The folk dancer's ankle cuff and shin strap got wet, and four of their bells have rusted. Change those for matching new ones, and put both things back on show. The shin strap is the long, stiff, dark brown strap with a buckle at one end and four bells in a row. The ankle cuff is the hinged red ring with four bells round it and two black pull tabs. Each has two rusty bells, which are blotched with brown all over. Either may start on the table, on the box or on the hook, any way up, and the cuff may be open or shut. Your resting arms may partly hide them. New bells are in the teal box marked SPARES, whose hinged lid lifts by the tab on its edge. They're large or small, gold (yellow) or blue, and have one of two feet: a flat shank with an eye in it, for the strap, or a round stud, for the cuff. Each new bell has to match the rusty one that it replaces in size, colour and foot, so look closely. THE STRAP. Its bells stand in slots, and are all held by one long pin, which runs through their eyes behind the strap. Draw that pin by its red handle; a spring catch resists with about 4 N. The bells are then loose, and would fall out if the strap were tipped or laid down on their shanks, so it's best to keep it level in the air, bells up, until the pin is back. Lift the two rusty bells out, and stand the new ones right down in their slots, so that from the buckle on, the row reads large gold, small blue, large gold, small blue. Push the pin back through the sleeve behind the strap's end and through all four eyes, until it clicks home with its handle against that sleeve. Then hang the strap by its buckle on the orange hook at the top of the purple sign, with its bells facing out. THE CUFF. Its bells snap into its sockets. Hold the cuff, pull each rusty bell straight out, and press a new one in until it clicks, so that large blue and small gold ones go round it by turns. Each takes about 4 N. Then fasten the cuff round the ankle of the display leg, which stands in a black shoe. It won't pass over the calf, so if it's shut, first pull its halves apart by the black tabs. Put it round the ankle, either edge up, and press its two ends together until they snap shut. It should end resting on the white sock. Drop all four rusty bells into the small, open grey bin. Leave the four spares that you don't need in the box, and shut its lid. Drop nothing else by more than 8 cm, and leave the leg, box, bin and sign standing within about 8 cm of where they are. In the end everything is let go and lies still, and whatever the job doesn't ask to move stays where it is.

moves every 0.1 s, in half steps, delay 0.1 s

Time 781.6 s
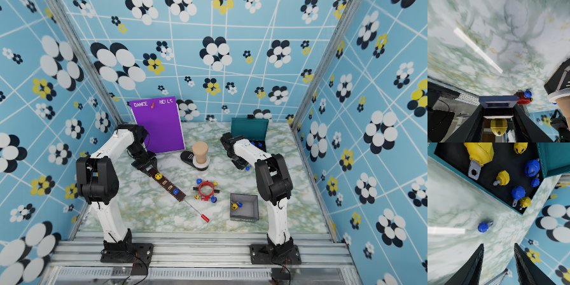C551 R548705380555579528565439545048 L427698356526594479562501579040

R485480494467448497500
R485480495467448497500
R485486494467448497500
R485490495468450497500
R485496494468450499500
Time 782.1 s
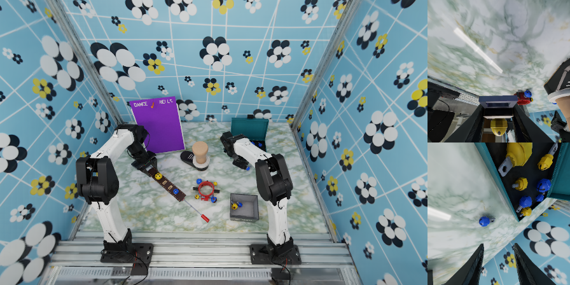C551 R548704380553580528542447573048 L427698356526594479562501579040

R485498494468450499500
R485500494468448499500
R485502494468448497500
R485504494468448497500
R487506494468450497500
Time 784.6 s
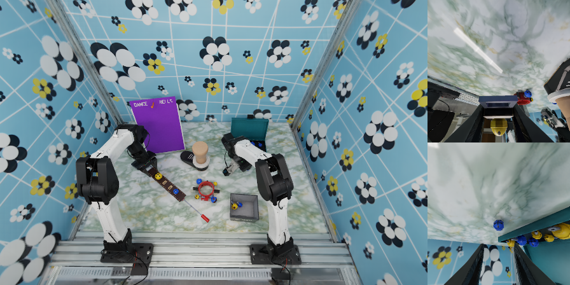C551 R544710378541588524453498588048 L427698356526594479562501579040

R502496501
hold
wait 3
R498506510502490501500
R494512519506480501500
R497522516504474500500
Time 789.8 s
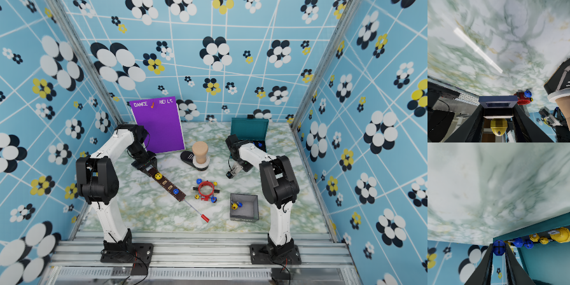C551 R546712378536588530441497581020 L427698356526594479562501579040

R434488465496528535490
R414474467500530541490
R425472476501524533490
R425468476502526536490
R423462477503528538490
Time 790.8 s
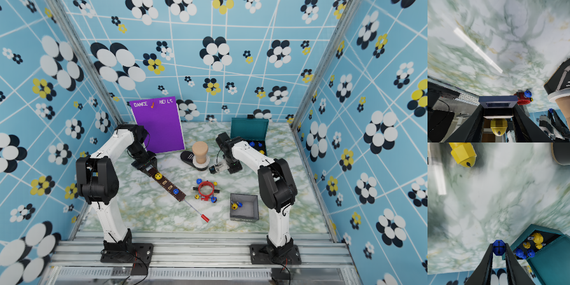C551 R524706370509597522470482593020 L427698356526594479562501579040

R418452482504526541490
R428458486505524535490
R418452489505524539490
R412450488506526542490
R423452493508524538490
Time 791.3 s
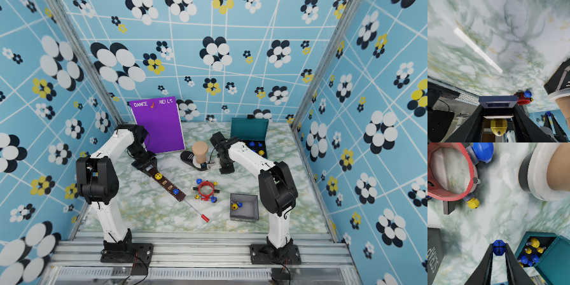C551 R512702366495597522486478596020 L427698356526594479562501579040

R416446492508526543490
R409444493509528545490
R422452495509524541490
R414450491508524543490
R412452486506526546490
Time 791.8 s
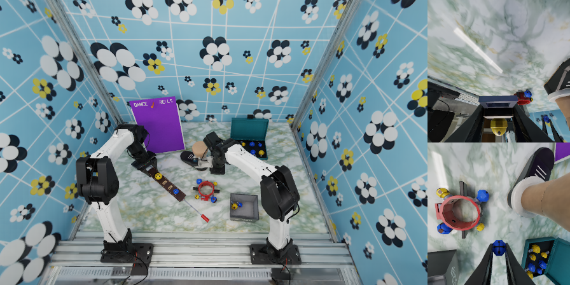C551 R499695363479594526504474597020 L427698356526594479562501579040

R427462488505522539490
R421460486504522541490
R415454485505522544490
R429460489506518537490
R420454487506520542490
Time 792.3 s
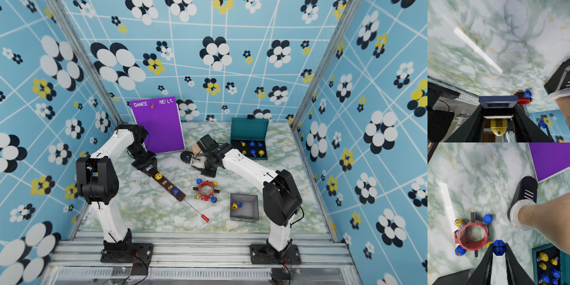C551 R488691359466589531521475595020 L427698356526594479562501579040

R414448491506526546490
R424452494506522542490
R417448490507524544490
R413442491507526549490
R426448494508524543490
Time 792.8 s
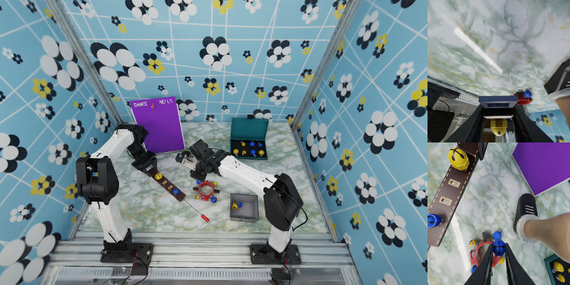C551 R476687355455582536536480591020 L427698356526594479562501579040

R421442496509526545490
R416438498509530550490
R429442502510526543490
R423438497510526548490
R418436499511530550490
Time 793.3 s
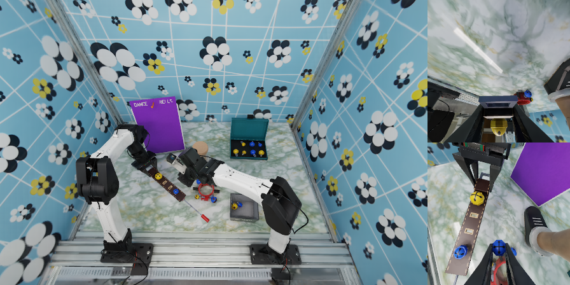C551 R463683351445572542550488586020 L427698356526594479562501579040

R429442502511526546490
R425450496509526545490
R428464500507526544490
R431474499507524540490
R445500500504518530490
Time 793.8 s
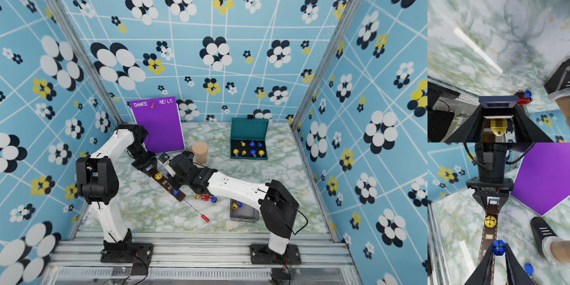C551 R451677347437558551561497579020 L427698356526594479562501579040

R465516506505512519490
R477522512504510515490
R480516511504508511490
R479512508504506511490
R478508506504504511490
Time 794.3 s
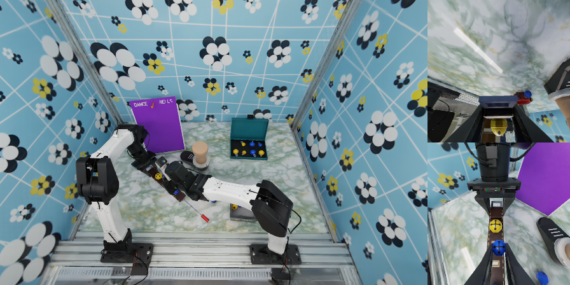C551 R448681346436555554565501576020 L427698356526594479562501579040

R480510502504502511490
R481514503505502509490
R482516501505502509490
R481510503505502509490
R481502503505502509490
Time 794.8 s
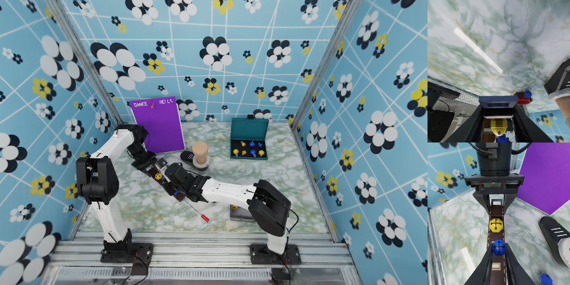C551 R447684346436555554565501576020 L427698356526594479562501579040

R483496504505502509490
R483496504505502509490
R483494504505502509490
R483496504505502509490
R485496504505502509490
R491496505504502506490
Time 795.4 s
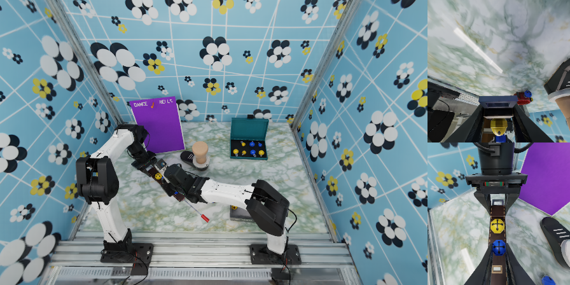C551 R446685346436554554565501576020 L427698356526594479562501579040

R496494505
R498496504
hold
hold
hold
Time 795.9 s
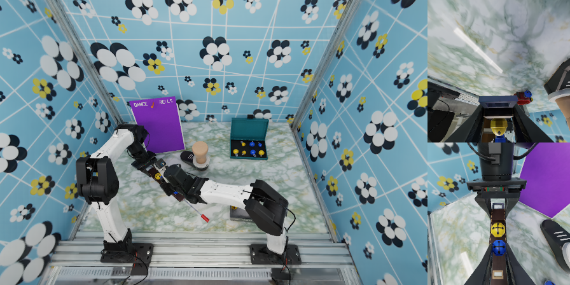C551 R445684347435551556566502575020 L427698356526594479562501579040

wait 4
R500508496
R498514495
R499516493
R498510495
hold
R497494501
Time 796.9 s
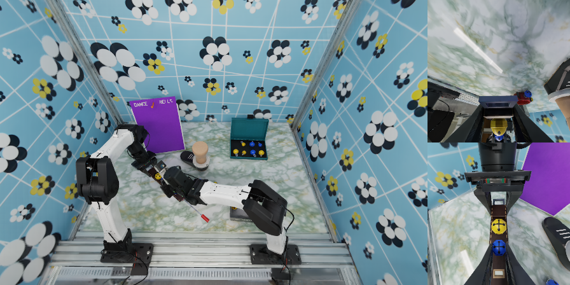C551 R445686346435553555565501576020 L427698356526594479562501579040

R497494501
R497494501
hold
hold
hold
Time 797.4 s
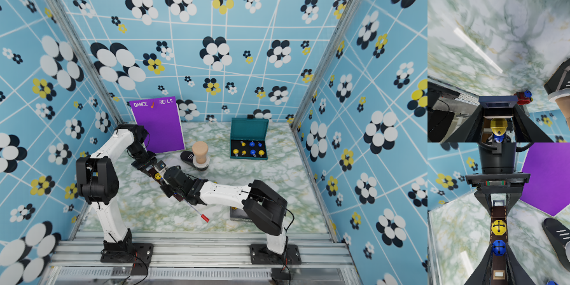C551 R444686346435552556566501576020 L427698356526594479562501579040

R498500499
hold
R497506501
R497510501502500501490
R499516502
R502522501
R503518499
R502512501
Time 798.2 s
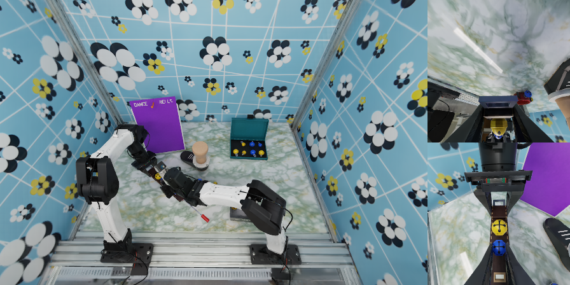C551 R444688346435551556566501575020 L427698356526594479562501579040

R500504500
hold
R500504500
R500506500
R500504500
R501504498
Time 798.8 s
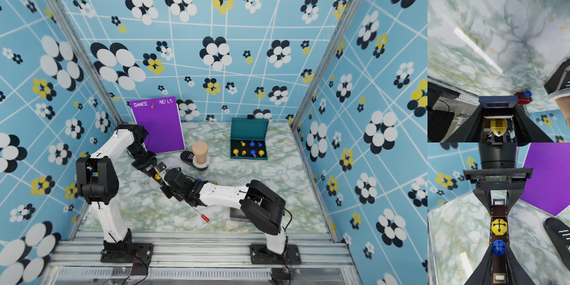C551 R444688346434551556566501575020 L427698356526594479562501579040

R503502499
hold
hold
hold
hold
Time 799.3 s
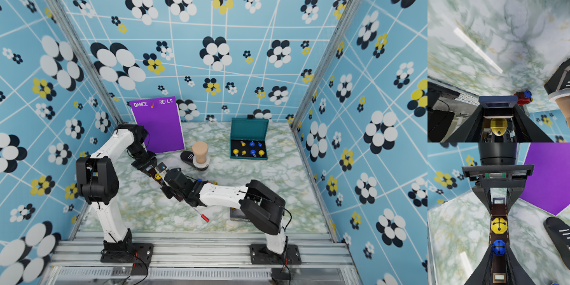C551 R444689346435551556566501575020 L427698356526594479562501579040

R499502502
R497506501
R497514501
R500522500
R500520500
R500512500
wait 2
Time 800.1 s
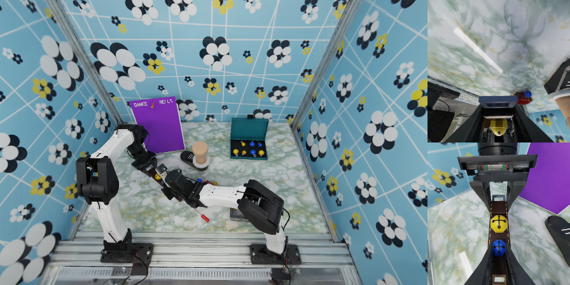C551 R444691346435551556566501575020 L427698356526594479562501579040

hold
hold
R500502500498500499514
R500502500498500499512
R500502500498500499510
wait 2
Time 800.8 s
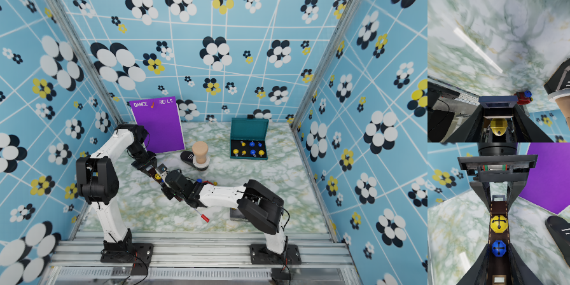C551 R444691346435551556566501575031 L427698356526594479562501579040

hold
R511494496496502494500
R523488492494504489500
R547462472488510486500
R567434455485516485500
R588424457483518488500
R597424472485518494500
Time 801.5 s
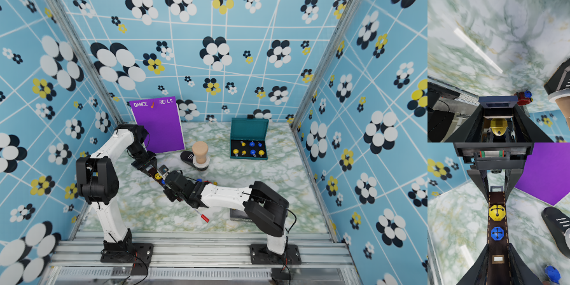C551 R450690342441559555568500573031 L427698356525594479562501579040

R602444492485518494500
R607474505483518488500
R611490522481520488500
R606494526481518489500
R601492528482516492500
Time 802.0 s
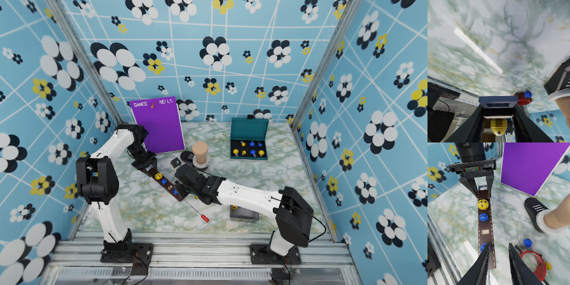C551 R466680342449565556575503566031 L427698356525594479562501579040

R597492529483514493500
R594492530483512493500
R591496533483512493500
R588498534485512494500
R582494537487510494500
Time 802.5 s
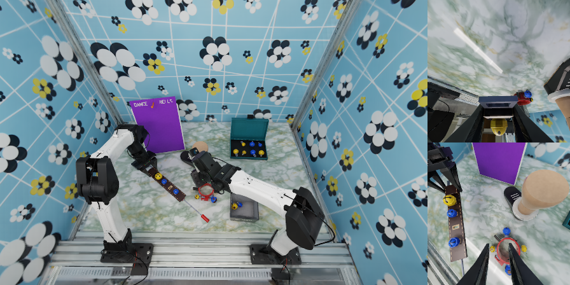C551 R484681352460574555583504555031 L427698356525594479562501579040

R556486522492506499500
R552482527494506499512
R552480536494508499512
R558480547492510499507
R549484543494508499500
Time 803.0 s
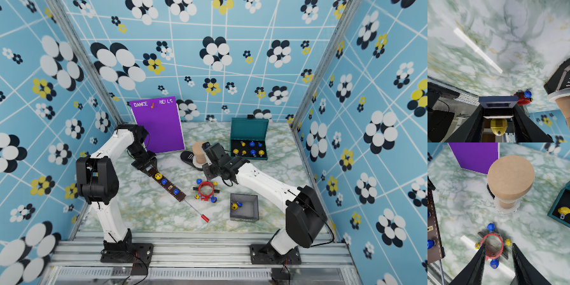C551 R497683359468579553588505547042 L427698356526594479562501579040

R548500540491508496500
R551510539489508495500
R557510551489510495500
R549504543491510496500
R545504541491510496500
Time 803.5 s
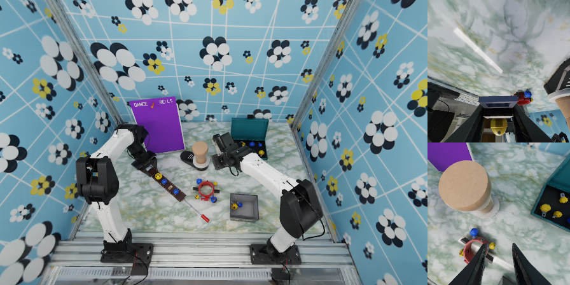C551 R508685370476582551593504537042 L427698356526594479562501579040

R545508541489508495500
R552514551487510494500
R546512540489508495500
R546514540489510495500
R543516541487510494500
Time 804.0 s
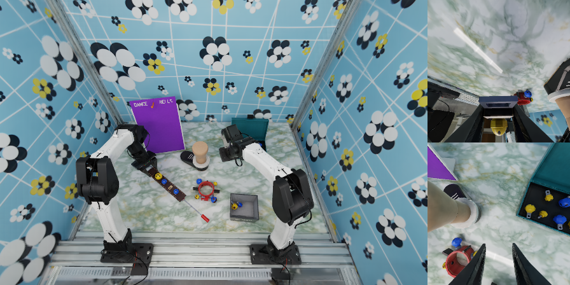C551 R518690380484586548596502528042 L427698356526594479562501579040

R549520554487512494500
R542516540489510495500
R545522537487510494500
R542524538487510494500
R546526550487512494500
